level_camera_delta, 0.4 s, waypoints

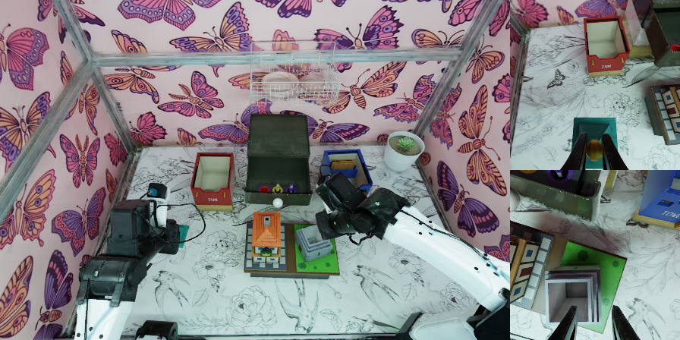R 183 702 390, -12 90 41, 96 0 28, 33. L -214 632 354, 9 66 74, 99 1 -12, 13. Camera 906, -1 77 64, 100 1 0

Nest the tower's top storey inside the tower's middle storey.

R503503498493497498499 L500500500500500500494
